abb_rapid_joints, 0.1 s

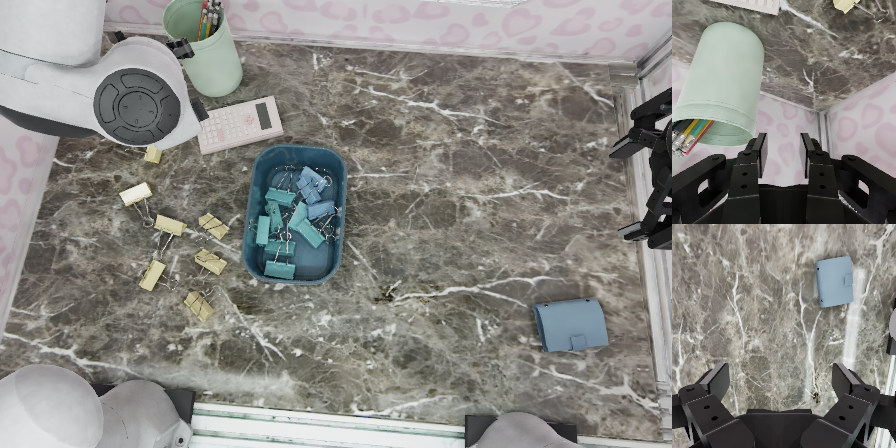R joints 1 -40 -1 -153 0 113 44, 335 -305 313, 1 1 -100, -100 -2 -1, 85. L joints 48 -1 -50 -143 103 156 6, 545 313 197, 64 38 -67, -53 85 -2, 28. Camera 147 -3 754, 28 2 -96, 8 -100 0
T_ROB_R: MoveAbsJ [0.8,-40.3,-0.7,-153.0,0.1,113.2,44.0], vmax, fine, tool0;
T_ROB_R: g_MoveTo 84.9;
T_ROB_L: MoveAbsJ [48.4,-0.6,-49.9,-143.1,102.6,155.8,6.0], vmax, fine, tool0;
T_ROB_L: g_MoveTo 28.5;

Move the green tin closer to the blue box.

T_ROB_L: MoveAbsJ [48.0,6.6,-50.1,-137.3,102.7,152.6,12.2], vmax, fine, tool0;
T_ROB_L: g_MoveTo 28.6;
